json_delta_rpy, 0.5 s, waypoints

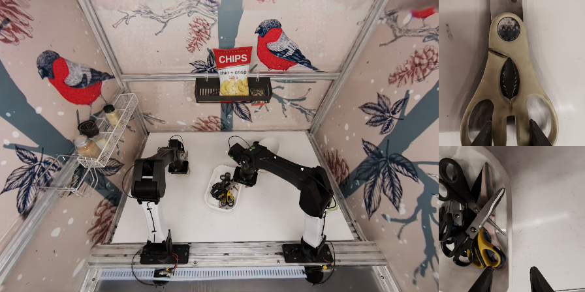R 273 -40 113, 2 8 -100, -30 -95 -8, 34. L 406 280 15, 20 -9 -98, -5 -100 8, 32. Camera -148 70 883, 65 0 -76, -1 -100 0

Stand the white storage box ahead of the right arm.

{"right": {"position": {"x": 2.9, "y": 0.3, "z": -9.5}, "rotation": {"roll": 0.0, "pitch": 0.0, "yaw": -0.1}, "grip": 0.39}, "left": {"position": {"x": 3.4, "y": -2.9, "z": 4.4}, "rotation": {"roll": -0.5, "pitch": -0.5, "yaw": -0.5}, "grip": 0.54}}
